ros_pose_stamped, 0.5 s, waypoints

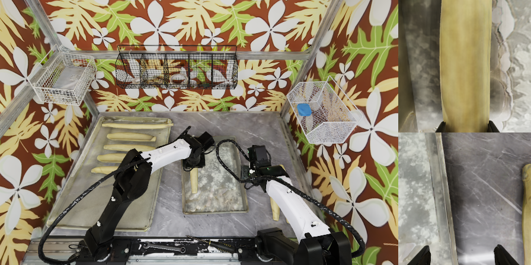R 268 -277 117, 47 -5 -88, -11 -99 0, 54. L 362 -32 31, 23 2 -97, 7 -100 0, 36. Camera -118 -57 881, 63 0 -78, 0 -100 0
right_pose: {position: {x: 0.2679, y: -0.2768, z: 0.1168}, orientation: {x: 0.969, y: -0.052, z: 0.241, w: 0.012}}
right_gripper: {position: 0.0540}
left_pose: {position: {x: 0.3621, y: -0.0323, z: 0.0308}, orientation: {x: -0.993, y: -0.033, z: -0.117, w: 0.004}}
left_gripper: {position: 0.0358}

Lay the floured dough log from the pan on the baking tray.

right_pose: {position: {x: 0.2683, y: -0.2775, z: 0.1164}, orientation: {x: 0.969, y: -0.051, z: 0.243, w: 0.014}}
right_gripper: {position: 0.0526}
left_pose: {position: {x: 0.3621, y: -0.0323, z: 0.1108}, orientation: {x: -0.990, y: -0.045, z: -0.130, w: -0.012}}
left_gripper: {position: 0.0000}
